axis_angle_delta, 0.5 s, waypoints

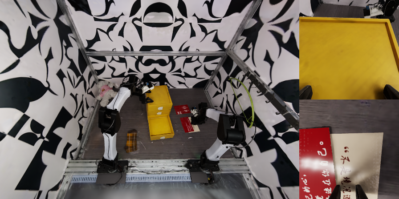R 319 -322 16, 16 10 -98, 10 -99 -9, 18. L 438 49 235, 13 -83 -55, -99 -15 0, 89. Camera -127 76 894, 63 -2 -78, -1 -100 2

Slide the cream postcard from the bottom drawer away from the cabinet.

right position: -0.2 -1.3 -0.3; rotation: -1.00 0.02 -0.06 3.4; gripper: 4.0
left position: 0.0 0.5 -1.6; rotation: 0.87 0.47 0.18 2.9; gripper: 9.0
